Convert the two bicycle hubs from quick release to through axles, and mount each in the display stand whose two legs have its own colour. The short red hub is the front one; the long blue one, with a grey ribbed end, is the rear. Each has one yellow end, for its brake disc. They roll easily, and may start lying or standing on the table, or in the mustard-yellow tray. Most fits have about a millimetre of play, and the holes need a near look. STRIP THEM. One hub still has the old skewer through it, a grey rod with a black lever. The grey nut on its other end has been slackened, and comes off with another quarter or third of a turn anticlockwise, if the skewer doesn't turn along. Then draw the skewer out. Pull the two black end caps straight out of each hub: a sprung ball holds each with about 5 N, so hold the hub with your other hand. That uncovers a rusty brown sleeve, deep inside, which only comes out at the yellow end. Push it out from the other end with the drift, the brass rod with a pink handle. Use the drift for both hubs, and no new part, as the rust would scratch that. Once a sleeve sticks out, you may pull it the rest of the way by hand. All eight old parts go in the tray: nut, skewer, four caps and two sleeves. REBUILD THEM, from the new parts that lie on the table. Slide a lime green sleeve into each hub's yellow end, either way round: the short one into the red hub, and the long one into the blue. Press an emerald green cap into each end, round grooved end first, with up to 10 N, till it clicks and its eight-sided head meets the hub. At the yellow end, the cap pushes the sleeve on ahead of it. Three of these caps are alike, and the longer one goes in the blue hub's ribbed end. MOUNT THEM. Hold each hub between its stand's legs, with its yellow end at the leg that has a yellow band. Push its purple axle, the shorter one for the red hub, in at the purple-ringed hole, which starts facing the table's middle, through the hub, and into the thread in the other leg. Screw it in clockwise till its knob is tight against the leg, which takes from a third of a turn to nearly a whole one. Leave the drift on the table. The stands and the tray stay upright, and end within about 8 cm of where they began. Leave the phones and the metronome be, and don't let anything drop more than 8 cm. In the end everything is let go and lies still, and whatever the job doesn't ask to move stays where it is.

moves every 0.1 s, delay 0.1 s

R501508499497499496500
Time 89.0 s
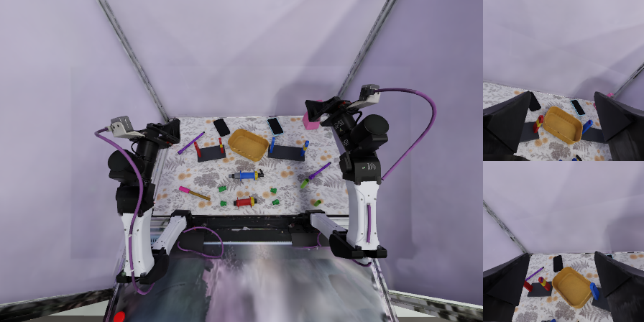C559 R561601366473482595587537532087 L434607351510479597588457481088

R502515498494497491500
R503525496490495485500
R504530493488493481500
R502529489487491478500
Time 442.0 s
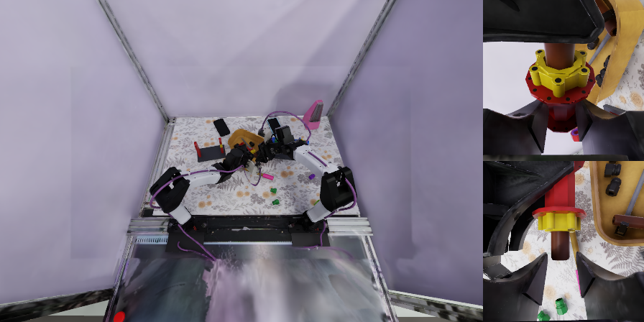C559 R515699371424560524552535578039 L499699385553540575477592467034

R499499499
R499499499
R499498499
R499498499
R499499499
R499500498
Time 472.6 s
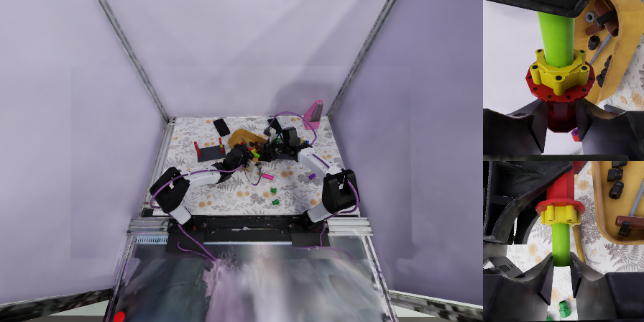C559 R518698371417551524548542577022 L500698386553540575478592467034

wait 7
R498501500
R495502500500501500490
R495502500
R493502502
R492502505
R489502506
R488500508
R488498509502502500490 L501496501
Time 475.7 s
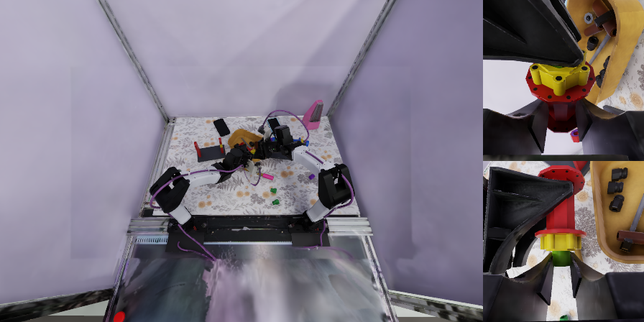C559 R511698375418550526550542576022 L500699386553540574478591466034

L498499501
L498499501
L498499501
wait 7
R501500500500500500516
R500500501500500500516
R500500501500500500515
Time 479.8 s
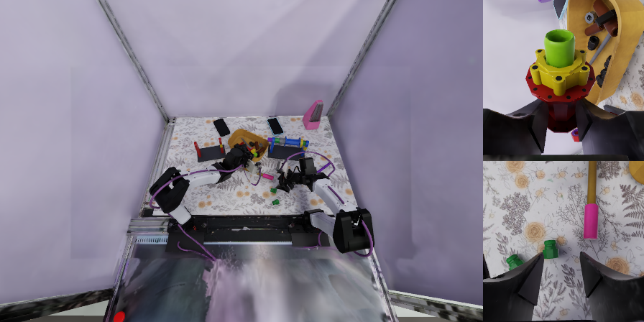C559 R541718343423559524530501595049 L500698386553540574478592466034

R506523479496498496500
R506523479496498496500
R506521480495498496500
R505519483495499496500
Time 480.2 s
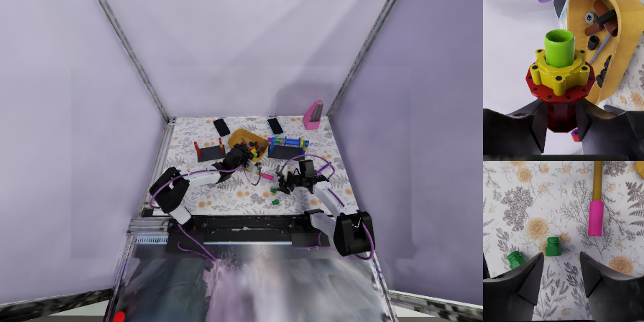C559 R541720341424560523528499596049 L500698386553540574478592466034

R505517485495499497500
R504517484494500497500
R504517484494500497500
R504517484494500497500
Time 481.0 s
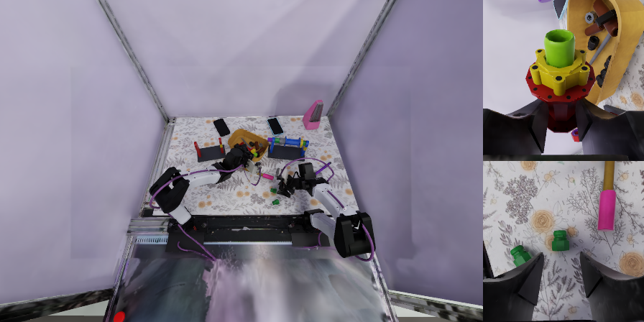C559 R542724337425563521527501596049 L500698386553540574478592466034

R500501498
hold
hold
hold
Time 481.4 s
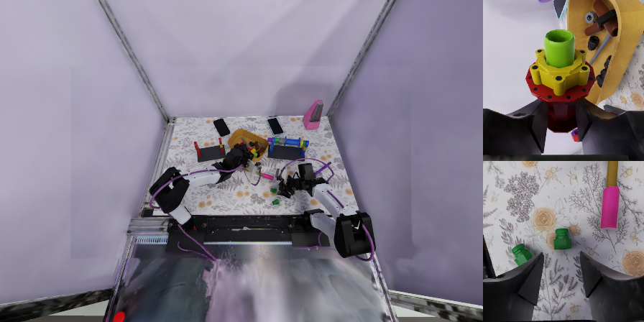C559 R543724337426564520527501596049 L500698386553540574478592466034

hold
R498507501500499501500
R496514501500498500500
R496515502
R495514504
R495510508503499501500
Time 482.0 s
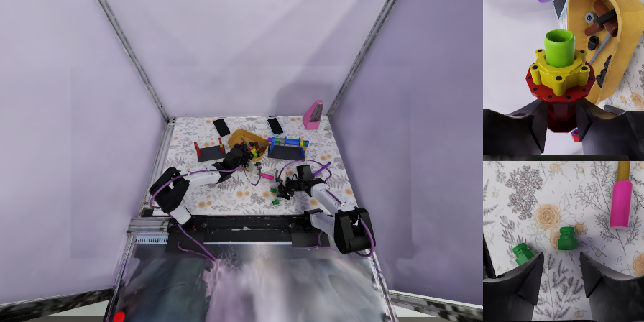C559 R542728335426565517526504597049 L500698386553540574478592466034

R495510509503500501500
R495510507
R496506507503501501500
R497505507503501501500
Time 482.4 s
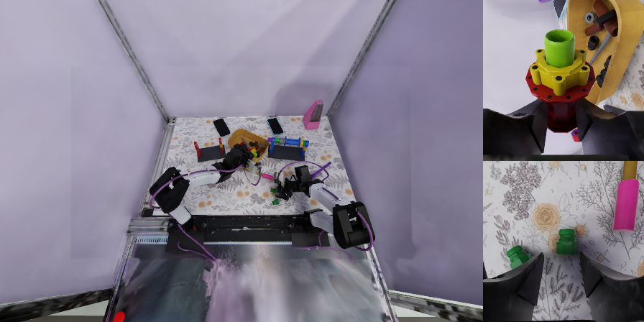C559 R541732335425565516524503597049 L500698386553540574478592466034

R497506508
R496508507
R497506505
R497503505
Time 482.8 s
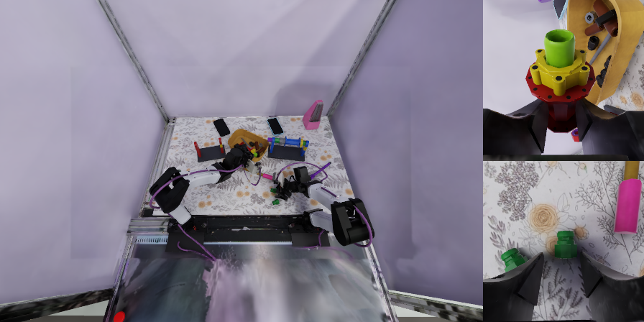C559 R540734336425564517524502597049 L500698386553540574478592466034

R499500505
R499500504
R499500503
R499500503
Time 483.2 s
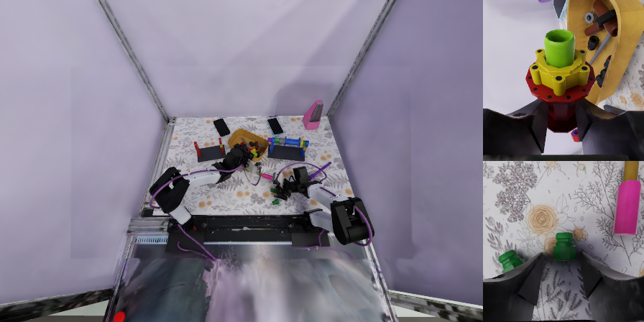C559 R540734337425564518524501597049 L500698386553540574478591466034

R499501503
hold
hold
hold
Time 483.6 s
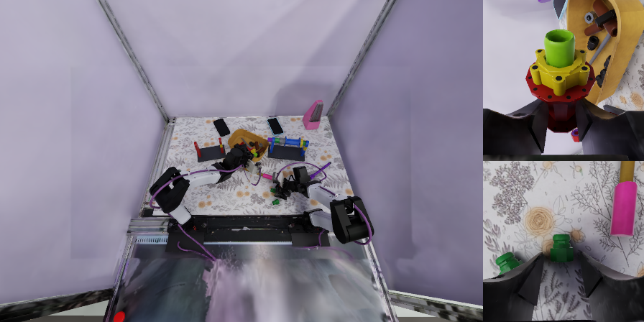C559 R540734338425563519525501597049 L500698386553540574478591466034

hold
R500500499499500500460
R501500499499500500460
R501500498499500500463
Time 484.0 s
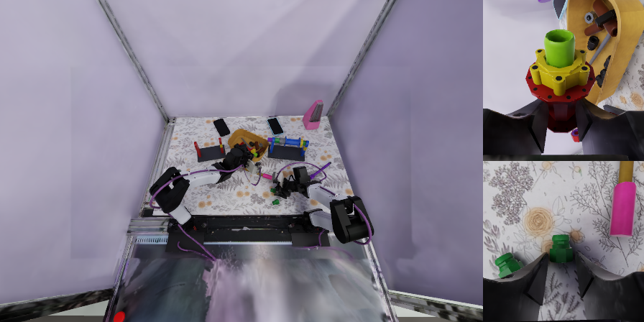C559 R540734338425563519525501597032 L500698386553540574478591466034

R501500499499500500474
R501500499499500500474
R500500499499500500474
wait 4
R500492499
R500484499
R497470507498502501490
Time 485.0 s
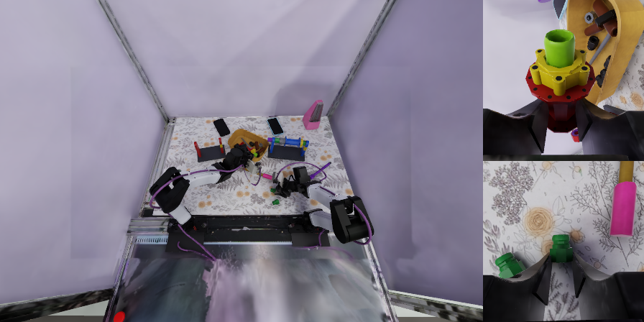C559 R540734337425564518525502597027 L500698386553540574478591466034

R492457518498505503490
R486444535497509505490
R482439542494513506490
R479440545491515507490
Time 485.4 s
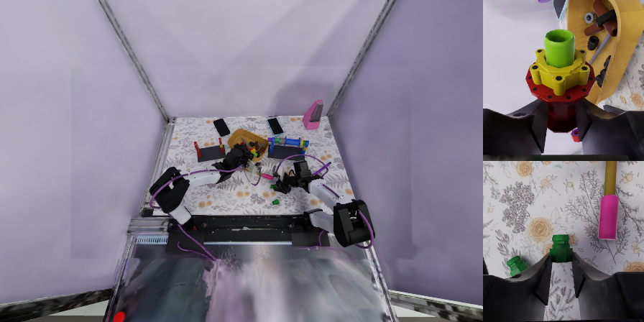C559 R538724342425563519530507595027 L500698386553540574478591466034

R478444545488517507490
R477448545488518507490
R476449546488518506490
R478458540491515505490
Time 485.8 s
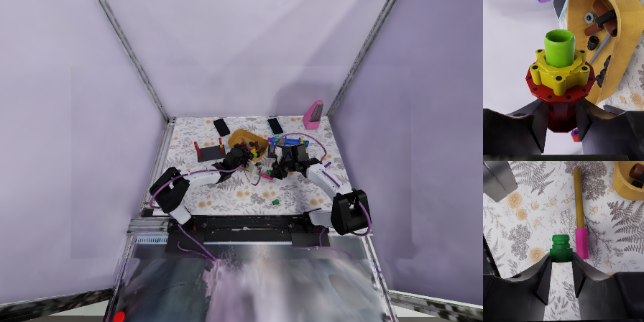C559 R532708355424561522542520588027 L500698386553540574478591466034

R481467532494512504490
R485477523497509503490
R489482517499506502490
R488484517502504502490
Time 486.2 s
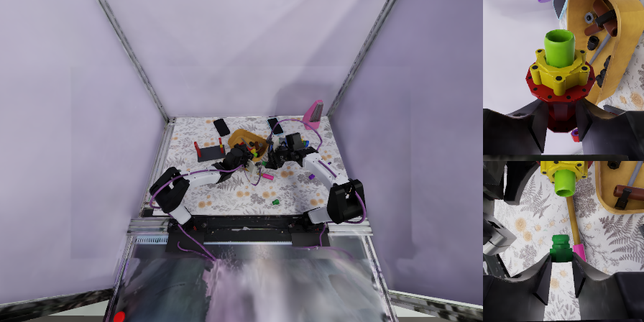C559 R526702362425562523550530581027 L500698386553540574478591466034

R488484518504503502490
R487485518506502502490
R488484518507502502490
R488483519508501502490
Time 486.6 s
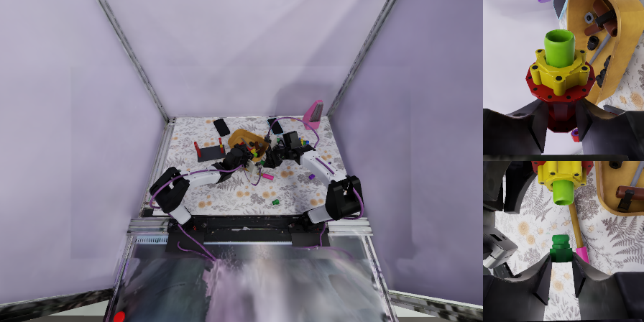C559 R524702363426563522552533579027 L500698386553540574478591466034

R487482521509501503490
R486481522509501503490
R489482521509501503490
R491482519509501503490
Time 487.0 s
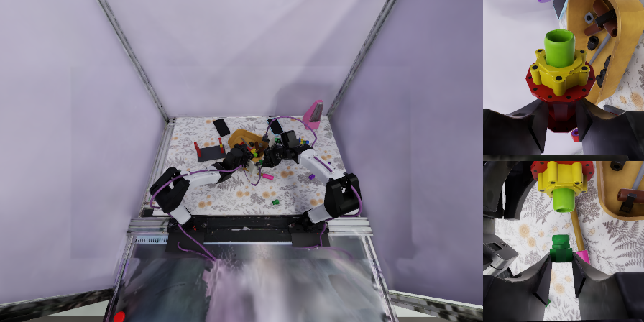C559 R522702364426564521552534578027 L500698386553540574478591466034

R493481518510501503490
R493481517510501503490
R493481517510501502490
R494482517510501502490
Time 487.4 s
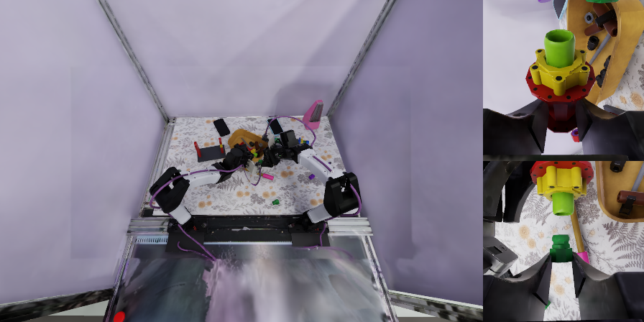C559 R522702365426563522552534578027 L500698386553540574478591466034

R494483515509501502490
R496488511506501502490
R498494505503500501490
R499497501
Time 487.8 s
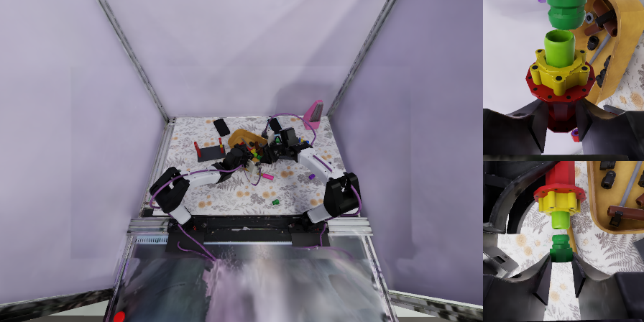C559 R520698369425560527552529580027 L500698386553540574478591466034

hold
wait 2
R499499500500501500490
R497499502
R495499503
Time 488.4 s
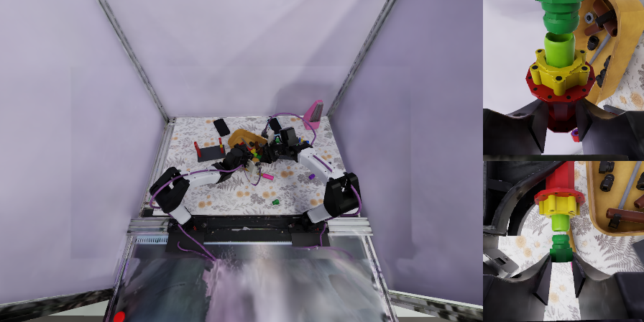C559 R520698369425560528552529580027 L500698386553540574478591466034

R494499504
R493500506
R493502507
R493503506
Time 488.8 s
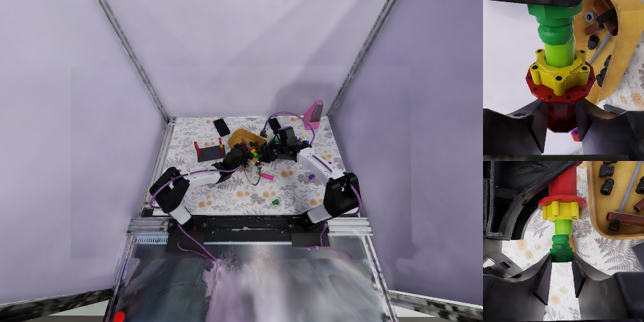C559 R518697370425560528553528580027 L499698386553540575478591466034

R493503506
R494502506
R495502506
R496502505
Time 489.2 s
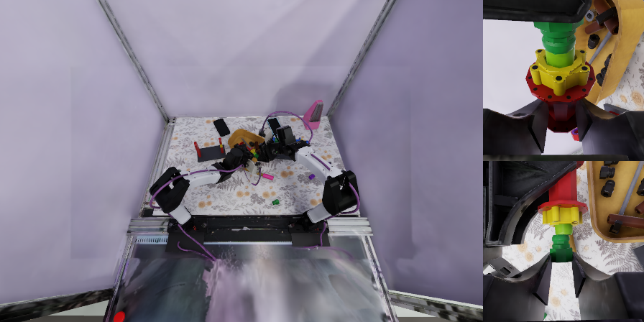C559 R517697370425560528553529580027 L499698386552540575478592466034

R497502505
R498502504
R498502504
R498502504
R498501504
R498501503
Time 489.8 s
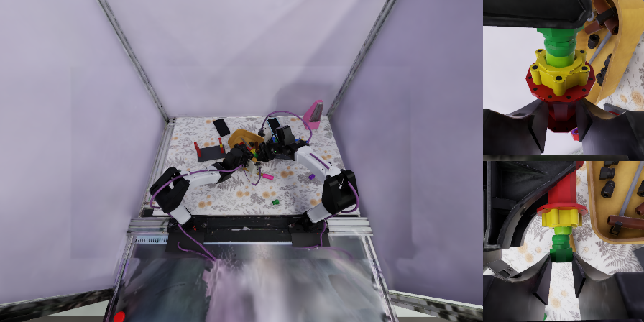C559 R516697371425560528553529580027 L499698386552540575478591466034

R499499502
R500498502
R500498501
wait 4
R498499503
R495499504
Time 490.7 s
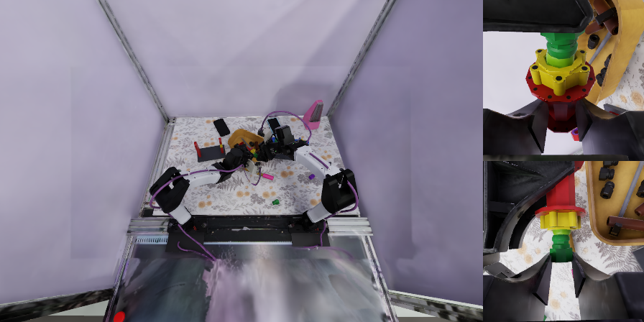C559 R516698372425560528553529580027 L499698386552540575478591466034

R493499505
R495501503
R498501501
hold
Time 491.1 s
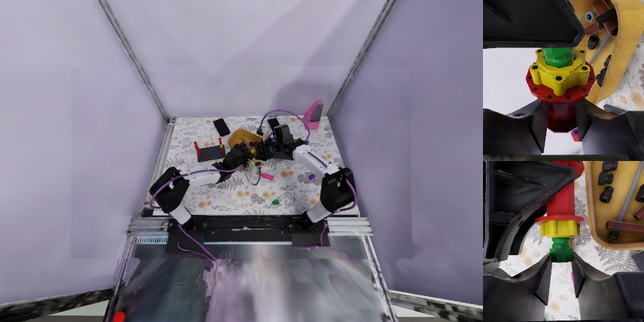C559 R514697373425560528553528580027 L499698386553540575478591466034

hold
R497501501
R495501503
R494501504
R494500504
R494500503
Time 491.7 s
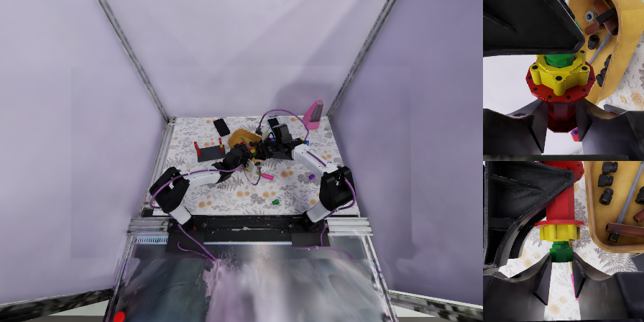C559 R513697374425560528553528580027 L499698386553540575478591466034

R493500504
R492500505
R492500505
R493500504
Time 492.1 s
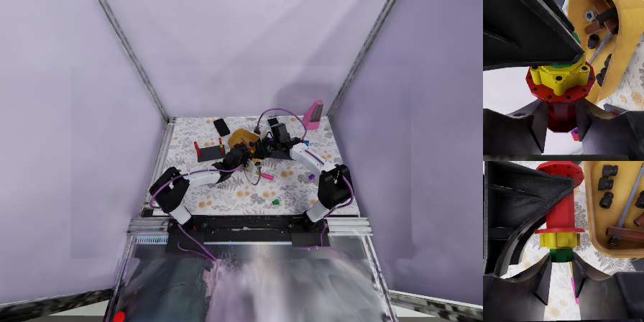C559 R511697375425560528553528580027 L499698386552540575478591466034

R492499504 L502500498
R491499505 L503500498
R490499506 L504500497
R490499506 L506500496
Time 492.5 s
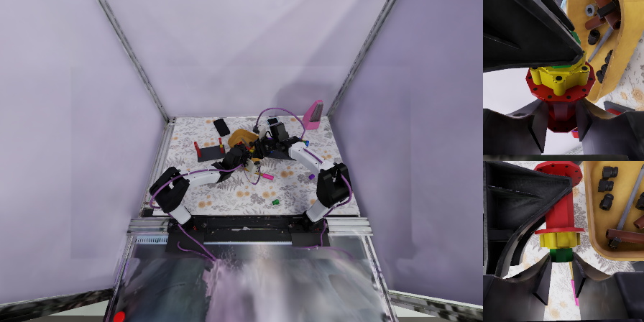C559 R510698376426561528553529580027 L497698387550541576478591466034

R489498506 L507500496500503499490
R489498506 L509499495500504498490
R489497507 L510499494500504498490
R490497506 L512499493500505498490
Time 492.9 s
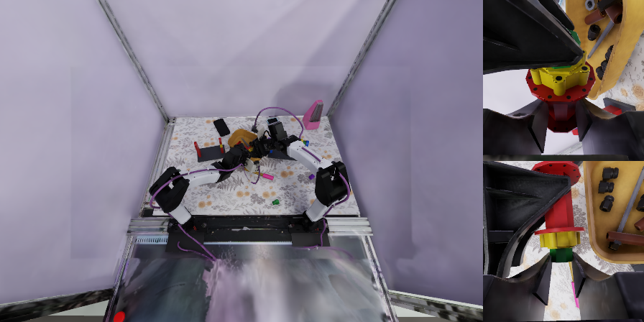C559 R509698377426562527554529579027 L496699388548541578478591466034

R491498505 L513499493500506498490
R492497504502500502490 L514499492500506498490
R492497504502500502490 L514499492500506497490
R492497504502500502490 L514499492500506497490
R492497504503500502490 L514499492500506497490
R492497504503499502490 L515499492500507498490
R492497504503499502490 L514499492500506498490
R499497501502500502516 L514499492500506497490
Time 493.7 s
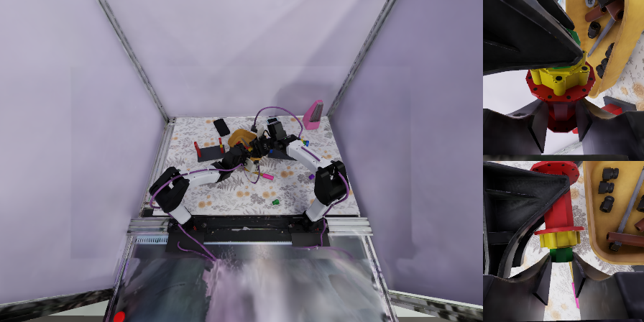C559 R509698377426562527554530579027 L495699388547541578478591466034

R506498498502500503516 L514499492500506497490
R509498495502500503515 L514499492500506497490
R513500489 L510499494500505498490
R519500483 L510499495500504498490
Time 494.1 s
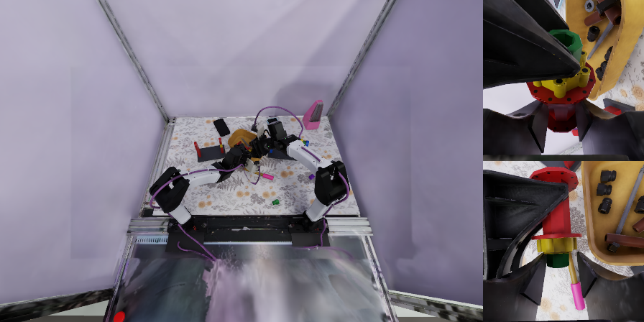C559 R509698378426561528554529579042 L497699387549541577477591466034

R525500479 L507499497500503498490
R530501478500498501507 L502498499
R534502477501496500507 L496500503
R538506476501492498506 L489502506500495501490
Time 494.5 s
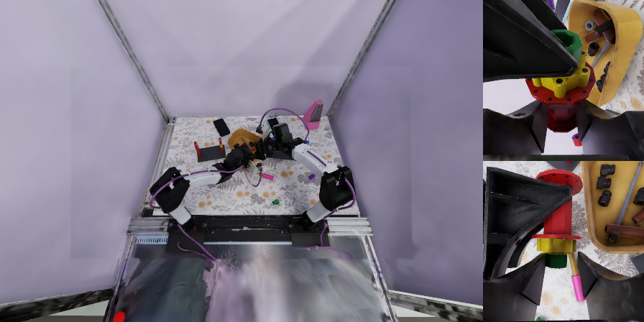C559 R515695375425558531554528579048 L503698384557539572478592467034

R541512471500488496500 L486502508501494502490
R547519466500484493500 L487503506500494503490
R549524459499479492500 L489503505500495502490
R536523456497480494500 L490504505500496502490
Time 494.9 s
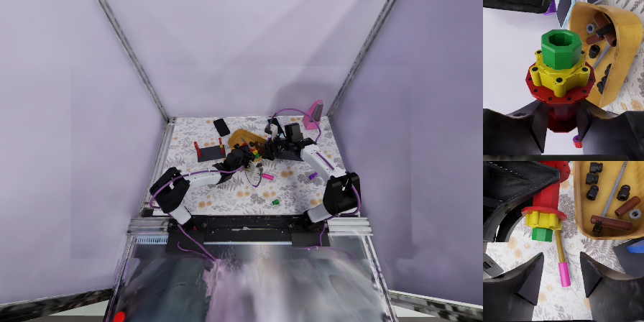C559 R526694374424558530549521584049 L503698384557539573478592468034

R530524449497477495500 L492504503487489486490
R528525444498475495500 L494503502475482469490
R522522449496479497500 L498502500477484471490
R520524444496478497500 L501496500473481463490
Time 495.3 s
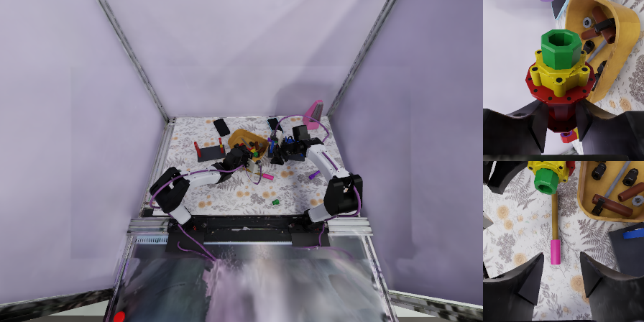C559 R535698368425563520536513593049 L499700385553541574492590456034

R517526440497477497500 L505489501471478456490
R513523444496481498500 L507484503476482461490
R511524441496481498500 L508482503475481458490
R508525440497480499500 L509483501473480456490
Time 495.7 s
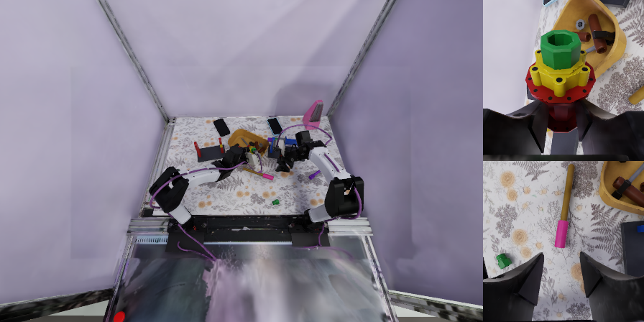C559 R540704360426566510519507598049 L497703385551543575531572438034

R507525441495481499500 L510483500475483459490
R505527438495481499500 L511480500474482457490
R503527438496481498500 L512479499474482456490
R502528436496482498500 L512478499475483457490
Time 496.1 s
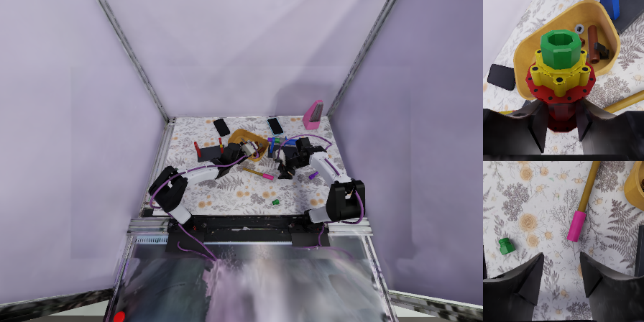C559 R542710349427569500502502600049 L497704385549544575568535436034

R502529435496482497500 L513477499475483456490
R503528439496483496500 L513476499477484458490
R505528443495485496500 L513474499479485460490
R505525449495487496500 L513474499482488465490
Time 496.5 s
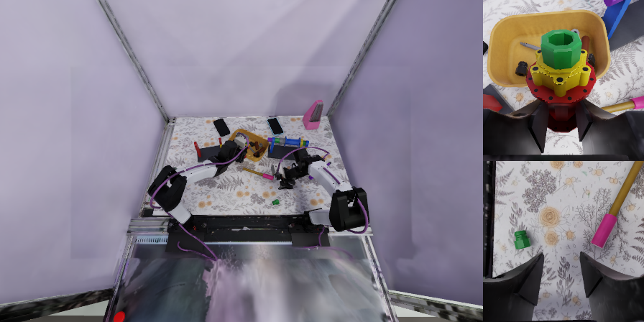C559 R541716338429570492487498599049 L497705385549544575584498446034

R507522455495489497500 L512474499484489467490
R508520459494490497500 L512474499485490469490
R509518462494492497500 L511475499487491472490
R509516463493493497500 L510475499489492475490
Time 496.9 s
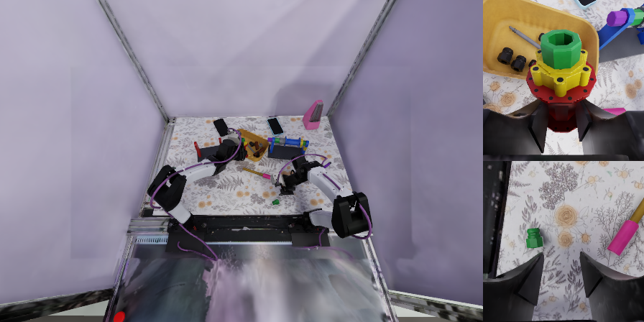C559 R541720332432572488478495597049 L497705385549545575587468463034

R509515463493493497500 L509476499491494477490
R509514464492494497500 L509477499492494479490
R509515464491494497500 L508478499493495481490
R508514466490496497500 L508478499485489469490
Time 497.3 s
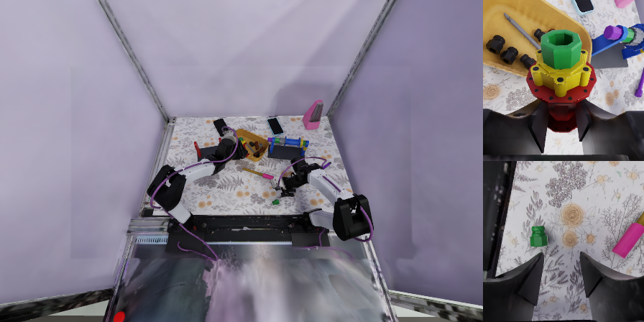C559 R542721330434574487473492596049 L498704386549545575583450476034

R508512467490497498500 L507479498476482456490
R507510469490498498500 L506480498469476446490
R507510470490498498500 L506482497464473440490
R507510470489498498500 L507480498471479450490
